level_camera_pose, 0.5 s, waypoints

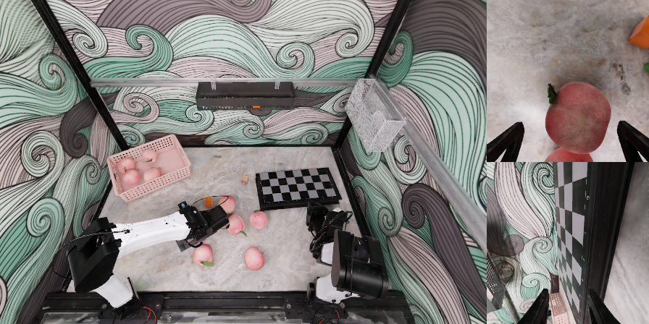R 268 819 463, -9 33 94, 3 95 -32, 37. L -185 828 351, -26 89 37, 84 2 54, 94. Camera 902, 0 76 65, 100 0 0
R567705366491533594503595468037 L454707338474589537584502554094

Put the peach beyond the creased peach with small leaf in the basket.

R567705366489532594503595468036 L454718341475589538585501553094
